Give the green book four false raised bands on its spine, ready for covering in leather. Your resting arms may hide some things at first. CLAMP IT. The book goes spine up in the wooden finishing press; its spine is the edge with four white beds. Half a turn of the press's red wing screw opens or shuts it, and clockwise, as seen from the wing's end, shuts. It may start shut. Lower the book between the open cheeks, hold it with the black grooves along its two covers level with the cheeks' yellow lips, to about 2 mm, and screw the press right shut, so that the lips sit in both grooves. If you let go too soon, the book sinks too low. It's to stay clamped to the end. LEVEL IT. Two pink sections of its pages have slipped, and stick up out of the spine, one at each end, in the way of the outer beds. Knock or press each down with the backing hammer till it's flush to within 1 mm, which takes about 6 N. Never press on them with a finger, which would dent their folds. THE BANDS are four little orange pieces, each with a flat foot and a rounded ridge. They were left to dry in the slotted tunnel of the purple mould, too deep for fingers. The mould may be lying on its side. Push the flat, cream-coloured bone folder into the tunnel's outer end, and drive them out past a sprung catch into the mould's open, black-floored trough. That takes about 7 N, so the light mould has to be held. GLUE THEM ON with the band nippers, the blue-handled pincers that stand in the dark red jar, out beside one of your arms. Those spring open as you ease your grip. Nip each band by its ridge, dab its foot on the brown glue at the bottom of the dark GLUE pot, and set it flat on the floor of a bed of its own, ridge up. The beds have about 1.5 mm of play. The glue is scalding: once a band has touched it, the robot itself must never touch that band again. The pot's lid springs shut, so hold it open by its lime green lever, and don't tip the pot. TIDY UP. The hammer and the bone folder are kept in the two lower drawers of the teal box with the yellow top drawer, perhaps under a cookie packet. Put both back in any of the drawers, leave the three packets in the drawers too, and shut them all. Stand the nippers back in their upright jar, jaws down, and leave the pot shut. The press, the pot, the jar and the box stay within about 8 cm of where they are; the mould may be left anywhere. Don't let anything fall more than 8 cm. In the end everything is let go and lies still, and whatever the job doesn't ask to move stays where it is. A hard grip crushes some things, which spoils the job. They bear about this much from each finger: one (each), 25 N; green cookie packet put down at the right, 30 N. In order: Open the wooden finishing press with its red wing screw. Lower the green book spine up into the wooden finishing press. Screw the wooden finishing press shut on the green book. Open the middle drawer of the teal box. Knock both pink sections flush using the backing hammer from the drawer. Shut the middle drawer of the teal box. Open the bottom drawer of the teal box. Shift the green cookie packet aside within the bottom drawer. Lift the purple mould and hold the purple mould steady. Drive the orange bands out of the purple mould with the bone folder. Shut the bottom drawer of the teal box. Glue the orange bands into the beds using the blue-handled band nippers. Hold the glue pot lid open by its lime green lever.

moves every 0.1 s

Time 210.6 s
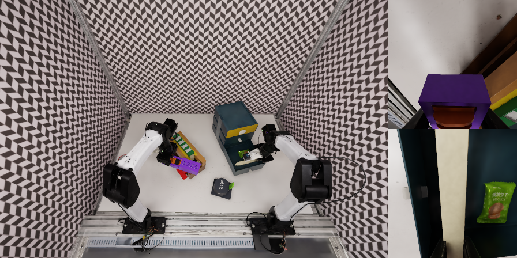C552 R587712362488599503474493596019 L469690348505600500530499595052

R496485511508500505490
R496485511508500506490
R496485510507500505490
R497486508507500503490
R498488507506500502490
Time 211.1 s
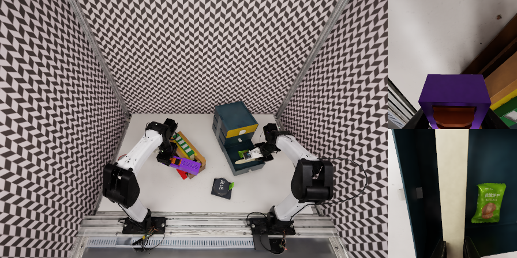C552 R586710364483598508474488596019 L469690348505600500530499595052

R499490505504500501490
R500495503
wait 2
R501502499
R501502499
R501502499
R501502499
R501502499
R500502499
R500502499
R500502499
R500502499
hold
R500502499
hold
L501499500499500493490
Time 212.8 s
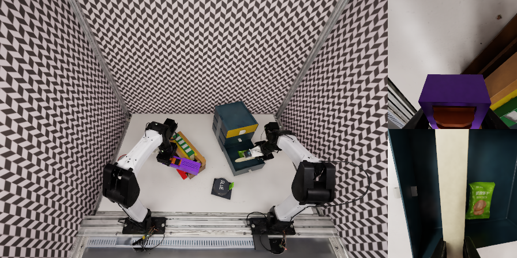C552 R585707365482598511474485595019 L469690348505600499530499595052

L502499499497500486490
L499497501494498474490
L500494503492496463490
L496495508492494458490
L495496510493494458490
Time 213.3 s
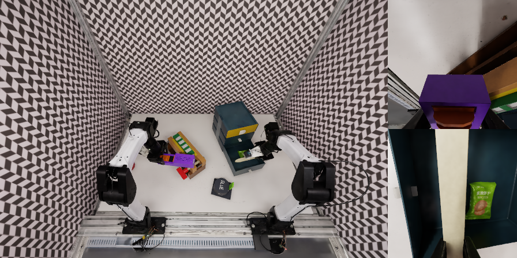C552 R585708365482598510474485596019 L460689350534594496518498598052

L502500507494497463490
L508503505495499468490
L513501502497500471490
L513499501498500473490
L511498501498499474490
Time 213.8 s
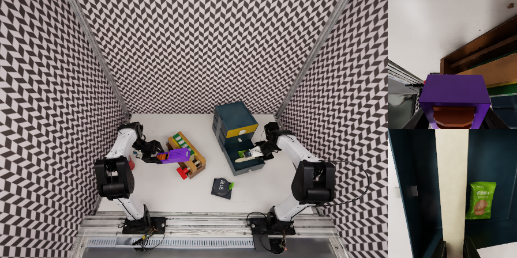C552 R586708365483598510474485596019 L457691352561579495513496599052

L509498502497498474490
L508499502496497475490
L507500502496497475490
L505502502495496479490
L504503502494495481490
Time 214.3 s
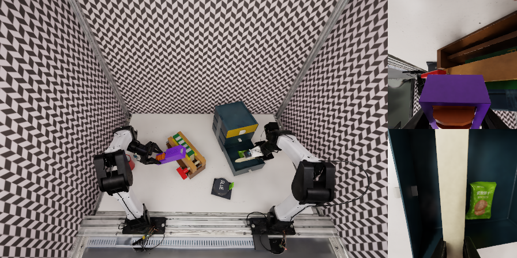C552 R586708365483598510474485596019 L455694353575566497509495599052

L506501502494496485490
L508498501494497488490
L507499497493498492490
L505501494492499495490
L497505492490502503490
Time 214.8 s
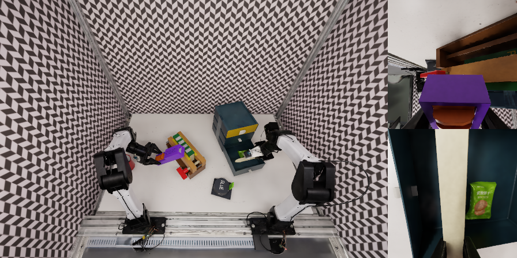C552 R586708365483598510474485596019 L455695353577564496508496600052

L489509491489505512490
L479509499493510522490
L472507508497514529490
L469507518501517532490
L469509521503519533490
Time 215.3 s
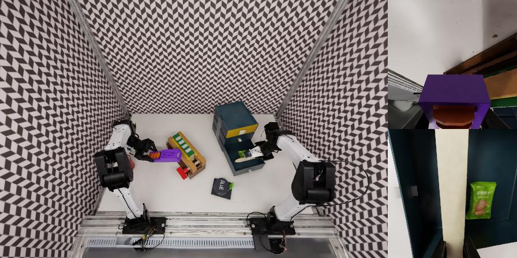C552 R586708365483598510474485596019 L445695358551586491523496597052

L467515521503518530490
L464520520503518529490
L467522519502517524490
L472522520503516521490
L482518516502512515490
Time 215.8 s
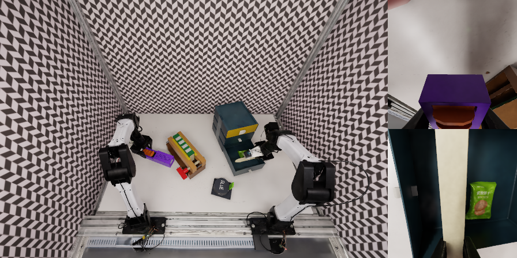C552 R586708365483598510474485596019 L433699365519598490542501591052

L490514512501509510490
L495510508500506505490
L499509507499504503490
L501508506499503501490
L502508505499503501490
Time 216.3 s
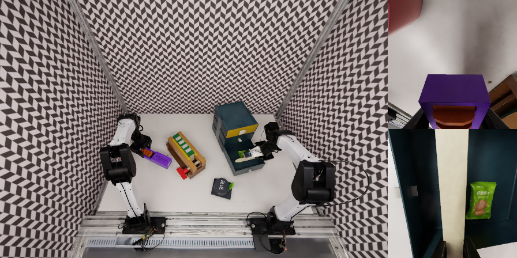C552 R586708365483598510474485596019 L431701366512599491546502589052

L503507505
L503507505
L503506504
L501503503
hold
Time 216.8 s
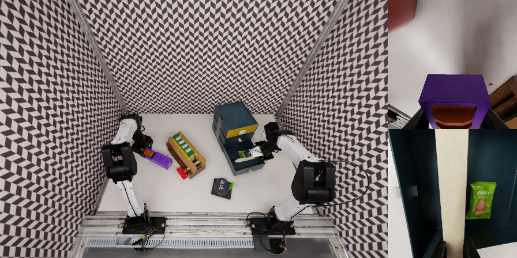C552 R586708365483598510474485596019 L432703367512599490548504588052

hold
hold
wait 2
R500506501499500500490 L500507500
R500512502497500500490 L501514499500499500490
R500521502495500500490 L501526499500498499490
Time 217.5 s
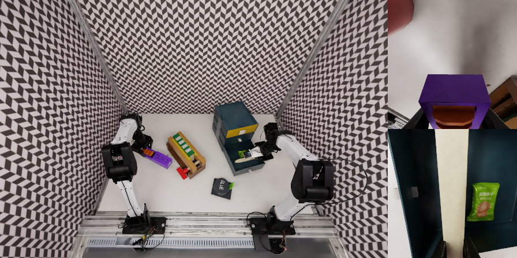C552 R586710365483598507474488596019 L432704368511599491548503588052

R501527502493500500490 L501537498
R501519503496500500490 L501529499
R500519503497500500490 L500527502501497500490
R500517504497500500490 L500525502502497500490
R500517503497500500490 L501524500
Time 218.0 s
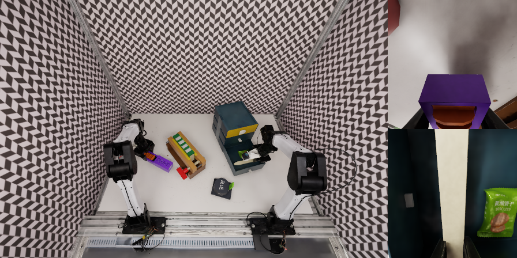C552 R586719364482598499475497597019 L432714367511599491548503588052

R501517502497500500490 L501523499
R500512503498500500490 L501520500
R500510503 L501518499
R500510502499500500490 L501517498
R501507502 L501515497
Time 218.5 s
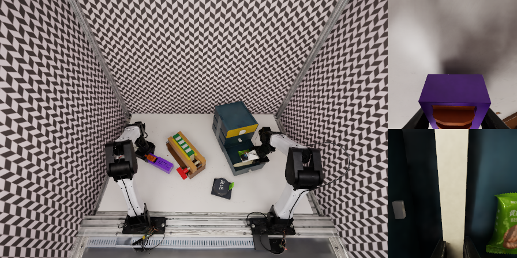C552 R586724364482598494475501597019 L432719368511599492548502588052

R500508501499500500490 L501514497
R500509500498500500490 L501513496
R500510499 L501513496
R500507500 L501511495
R500504501 L501511495
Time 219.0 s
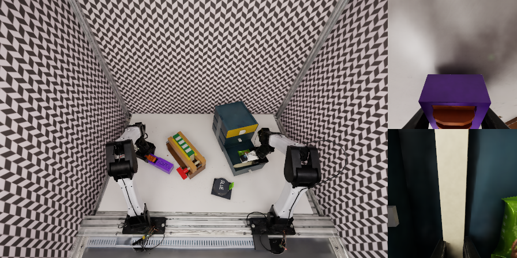C552 R586727364482598492475503597019 L432721368511599492548501588052

R500502500 L501511495
R500502500 L501510496
R500502499 L500510496
R500502499 L500508497
R500502499 L500506498
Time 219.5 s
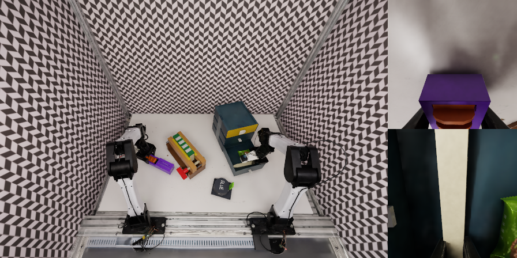C552 R586727364482598493475502597019 L432723367513599492546501589052

L499504499
L499502499
L498501500
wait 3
R501501499499500500518 L499500500
R501501499499500500518 L500499500
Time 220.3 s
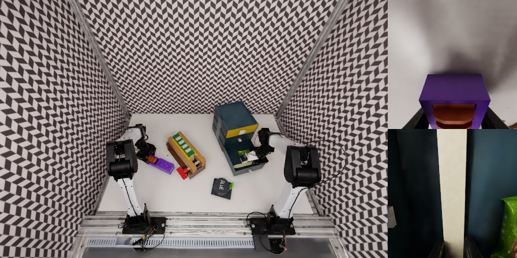C552 R586727364482598493475503597029 L432723367513599492546502589052

R500501499499500500513 L500499500500500500528
L499499500500500500528
L500499500500500500520
L500496500
L501495500
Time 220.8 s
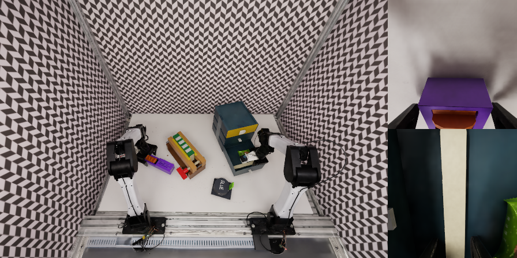C552 R586728364482598492475503597036 L432724367512599491545503589079

L500495500
R500490501502500500500 L501495500
R500481501504500500500 L500495500
R500463501509501500500 L501487500503501500500
R500445501514502500500 L500479500505501500500
R499435499516511501500 L500463501509502501500
R498437496514520502500 L499451501512503502500
R495445494513532508508 L497442499517510506500
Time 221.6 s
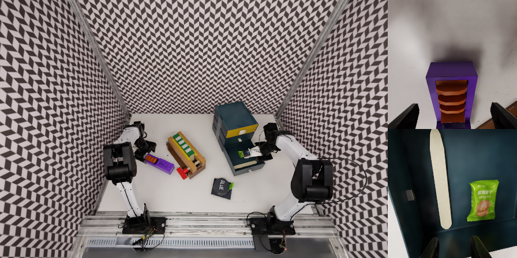C552 R586708365482598511485486598037 L432714368511599500546495588079

R493450494514541514508 L495439498521516509500
R493465485514546519510 L489432500528524516500
R494475481514548522506 L485427505533529522500
R496487477513549524509 L480430503536529527500
R498490479513549524506 L476436500536528531500
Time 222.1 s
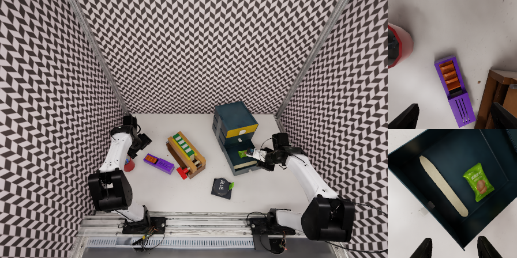C552 R586700353478592533541479588052 L428688364496594535571478567079

R495488485517547526509 L471448493535524534500
R493483490520545528506 L467452490535522536500
R492487495522542530506 L460456489535517539500
R492492498522539532500 L457454491536514542500
R496507498519534530500 L463471490532511540500
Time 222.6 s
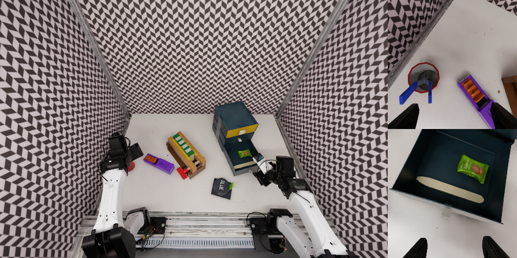C552 R586703342476577559585488551061 L418677352474568568590491543079

R500515498517531527500 L469486487527508538500
R501511507517523520500 L476495491521505531500
R500502516519517514500 L479493496519502525500
R497501527513510508500 L482495505514501516500
R495504533507506504500 L486502508508501510500
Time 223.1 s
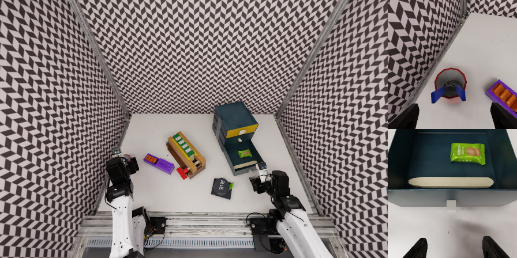C552 R585716339477569568596503529061 L411686344461550577591510540079

R493503536505503502500 L491497510507502507500
R491500538507502502500 L495490510507502506500
R491487540515501502500 L497484510508502505500
R492479542519501503500 L497482510508502504500
R492465548526501504500 L497483509508502504500
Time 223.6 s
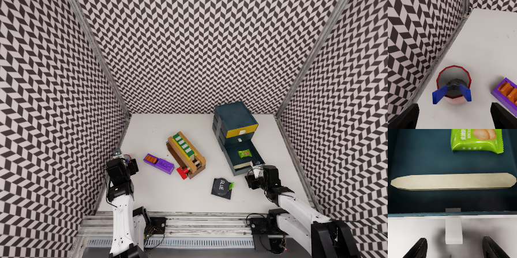C552 R583725346477575563596506528061 L409689344460550577591512540079

R491455552530501505500 L498483509508502504500
R489453553533501506500 L498485508507502504500
R488455552534500506500 L499489506505501502500
R488457550534500507500 L499493504503501501500
R489455549534501507500 L500497502
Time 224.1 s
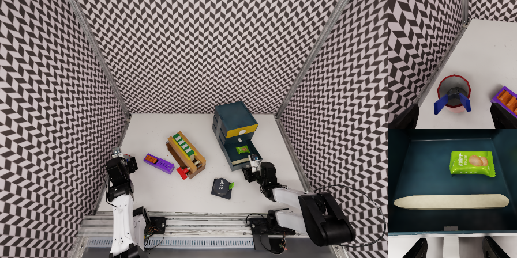C552 R580723358475561575596504529061 L409685346459544580591512539079

R489457546533501507500
R489459544532501507500
R489465545529501507500
R488469546526501506500
R486467554526501506500
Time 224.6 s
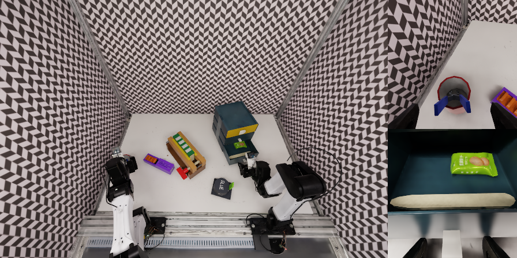C552 R577727369472550582595505529061 L409685346459544580591512539079

R485463559527501506500
R485465557525500506500
R487469552522500505500
R489469541519501504500
R491469532517501504500
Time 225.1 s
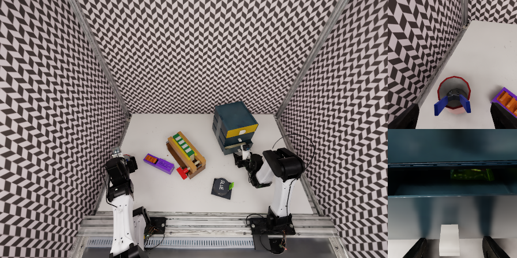C552 R572727385471539587595504530061 L409685346459544580591512539079

R492470525516501504500
R493472524515500504500
R495473519513500503500
R496473514512501503500
R497474510511501502500
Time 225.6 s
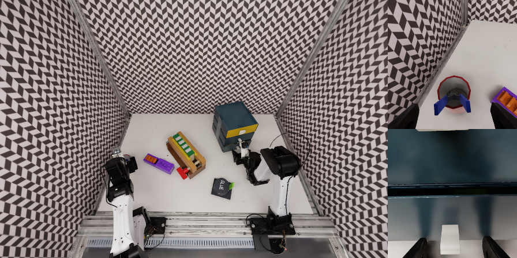C552 R571726389470535589595504530061 L409685346460544580591512539079

R497474510511501502500
R497474510511500502500
R497474510511500502500
R497475509511500502500
R498479507509500502500
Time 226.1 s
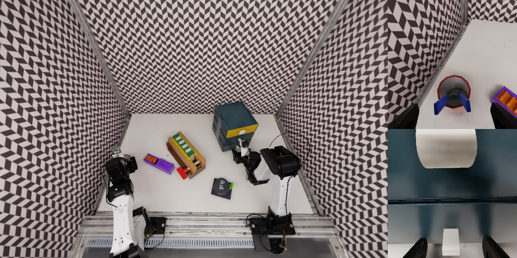C552 R571723391470530590595503531061 L409685346460544580591512539079

R499484505507500502500
R500489503504500501500
R500494502
R500497500
R500498500
R500498500
R500498500
R500498500
R500498500
R500498500
R500498500
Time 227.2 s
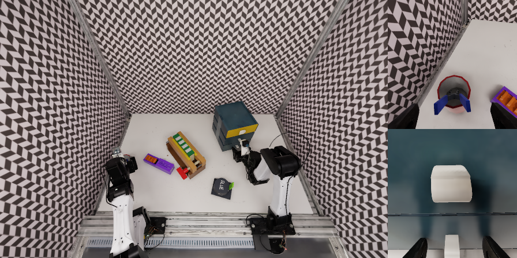C552 R570720392470526592595503531061 L409685346460544580591512539079

hold
hold
hold
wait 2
R505512486492502501500 L495493503508496500500
R509523473485503502500 L491487507515493499500
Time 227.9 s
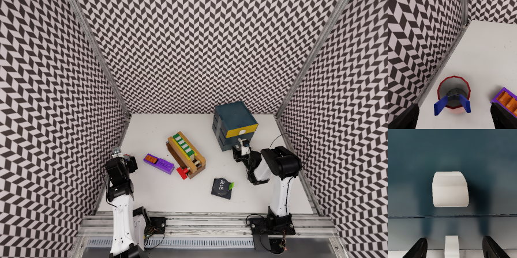C552 R571719391470526592595504530061 L408684346459542581591511540079

R507528449476504505494 L490498508515493498500
R502532433469504506494 L491513506511494498500
R493522430469503507488 L492520506507495499500
R486513435472502508491 L492520507505497500500
R488513443473503507488 L492518508504497500496
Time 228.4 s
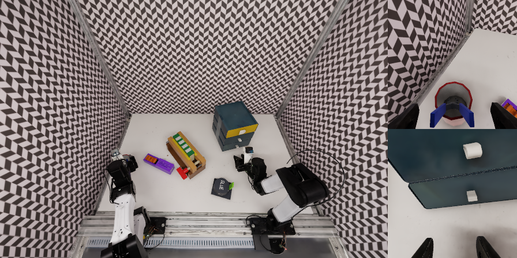C552 R567715371466540585594521528047 L406690349456536582589505545078

R492520446471504505492 L492518507504498500500
R497523450470505502489 L493524503500498499500
R500522451470506501493 L495528500498498498500
R502516454470507500489 L497519499
R501509458471508501492 L498511498
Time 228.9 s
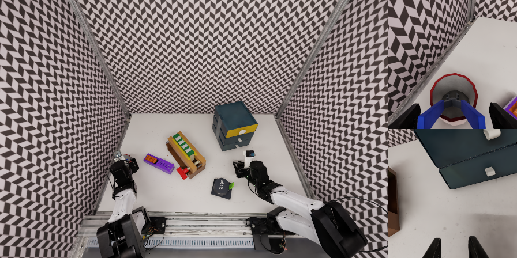C552 R561708356462551577591536521030 L405699351456541580589505546075

R501502459471509501486 L499503498
R502500456469510501490 L499503497
R500493456469512503486 L499505496
R499485456470514505490 L499506496
R487484453473510505486 L499505497500499499460
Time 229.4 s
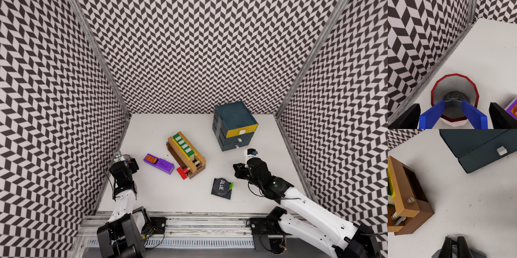C552 R553694344459561567585552505004 L404699351456540580588505547066

R477485450475505505492 L500502498500499500460
R473502450479499502500 L500501499500500500476
R474515456483495499500 L500502499500500500495
R492536469486498493500 L501502499
R506545481488500489500 L500502499
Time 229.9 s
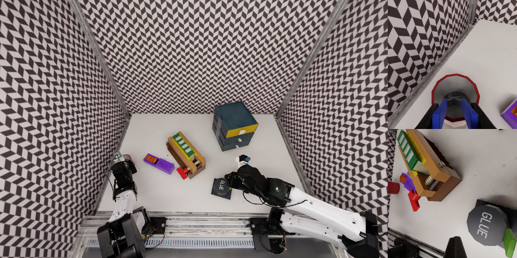C552 R539691327447567552580561502000 L404699350455539581588504547034

R513540491492503488500 L500502499
R512530495494502490500 L500502499
R509519497496502492500 L500502499
R509516497497501492500 L500502499
R509516497497501492500 L500502499
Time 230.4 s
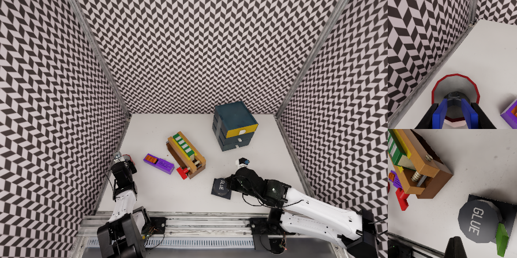C552 R541696326450571550581558499000 L404699350455539581588504547034

R509516497497500492500 L500502499
R508515497497500493500 L500502499
R506512497498500494500
R504507498499500497500 L501502499
R502502499 L501502499
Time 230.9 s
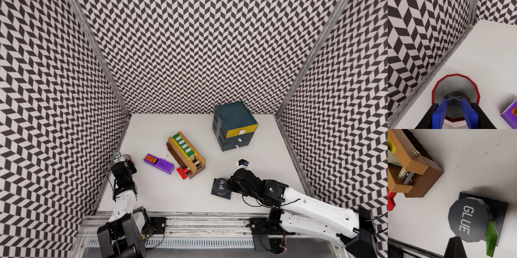C552 R543700325455575549585553497000 L404699350455539581588504547034

hold
hold
R500498501
R499498501
R499498501
R499498501
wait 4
R496503503501500502500 L500496501498500499500
R493507506502499504500 L500490502496500498500
R497517503501499501500 L499482503495500497500
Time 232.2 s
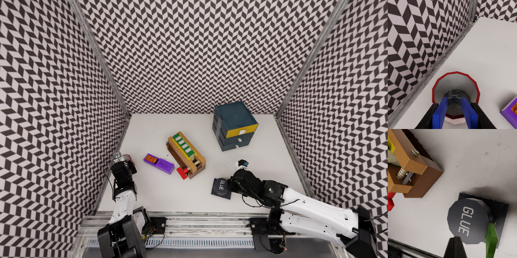C552 R543701325455574549585553498000 L404699350456542579588505547034

R501524499499499499500 L498474505495500497500
R507522495497498497500 L499465505497500498500
R511518494497499497500 L500457505499500499500
R513510494498499498500 L500452505499500499500
R515505493 L500450504499499499500
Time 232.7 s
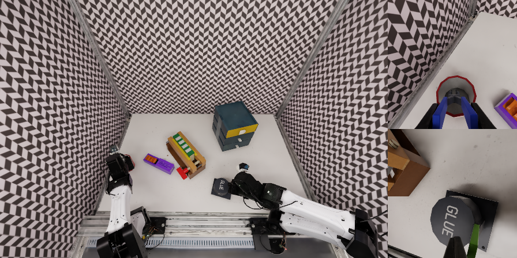C552 R546708324456576548586551498000 L404689350458551575588505546034

R516504492498499498500 L502452502495500497500
R518508491496499496500 L504456499492501496500
R519513490495499495500 L508455501488507496500
R520516489495498495500 L512456503485513496500
R519516490497498497500 L514449512490522501500
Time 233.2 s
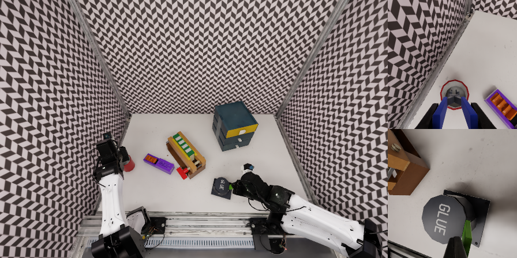C552 R551707323454574549584553499000 L406671352465562570591507540034

R518515491498499498500 L516443519496529506500
R515518494498500499500 L529467523499536507500
R514519496499501499500 L542491526500541507500
R510521497 L558518526498548505500
R506520499 L568531528497552503500
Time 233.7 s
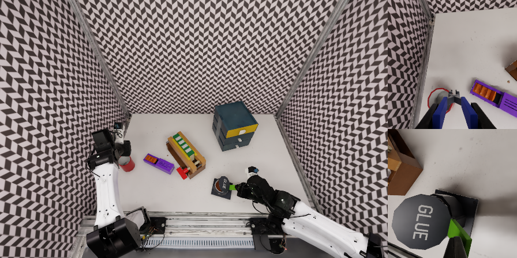C552 R555711322453572551583556499000 L418668359494568573599511497034

R504520498 L558531525498547502500
R505520496497500497500 L544524522500540500500
R505517495497500497500 L521514520502527500504
R504512495496500497500 L508511520502518499500
R504510495497500497500 L502509518501511498509
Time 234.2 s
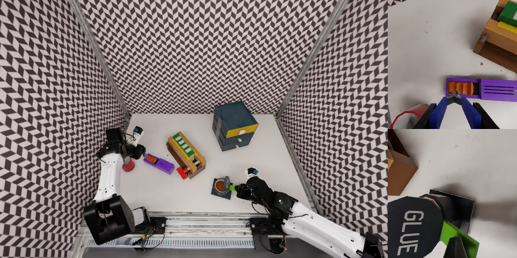C552 R555714323453572551583556499000 L430683363523576561591505459040

R504509496497500498500 L500508517501507498506
R504509496497500498500 L499498516504505498500
R504509496497500498500 L499491514506504499500
R503508496497500498500 L499485514508503500500
R503506496497499498500 L499484513508503500500
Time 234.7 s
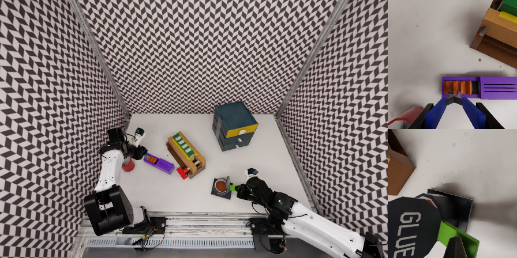C552 R556715322453572551583555498000 L430688364527578557590501456045

R502505497497499498500 L498484513508502500500
R502504497 L499484513508502500500
R502503497 L498486513507502500500
R501502498 L499489510505501500500
L499495506
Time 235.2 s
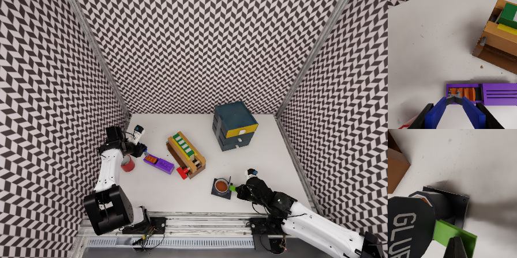C552 R557717322454574549585553498000 L430684367528574561589504455045

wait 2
R499498501
R499498501
R499498501
R499498501
R499498501
R499498501
R499498501
R499498501
R499498501
R499498501
R499498501
R499498501
R499498501
R499498501
R499498501 L498503499498500501500
R499498501 L497506500497499501500
R499498501 L496508500496499502500
R499498501 L496506500497499502500
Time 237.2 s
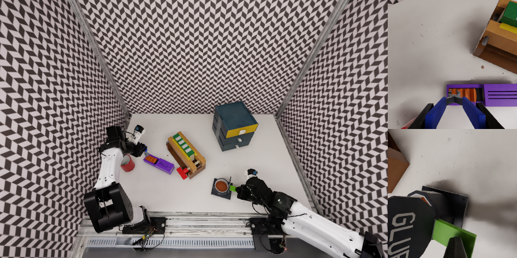C552 R557717321455575549585553498000 L430686368528575560589503455045

L496505501497499502500
L496505502497499501500
L497505502497500501500
L498504500
L499501499
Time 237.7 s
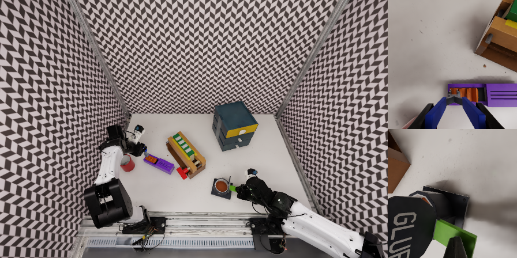C552 R557716322454575549585553498000 L429687369528577558589501455045

hold
hold
hold
hold
hold
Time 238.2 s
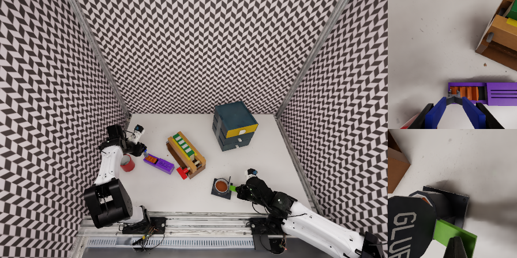C552 R557716322454575549585553498000 L428687369527578557590501456045

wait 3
L500503502
L500506502499500499500
L499508503
L499510504498500499500
L499510505
L499510506499500499500
